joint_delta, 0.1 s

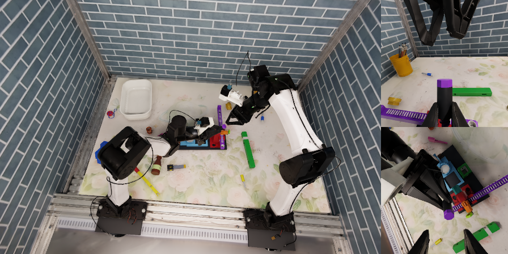R joints 19 108 117 -88 -28 -38, 331 -110 256, 0 50 -87, 86 -44 -25, 42. L joints -37 109 48 56 37 10, 326 -65 172, 27 -96 -7, -96 -26 -12, 17. Camera -107 35 911, 51 2 -86, 7 -100 2

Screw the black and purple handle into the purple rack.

R500499496500499498501 L508518495594514470485
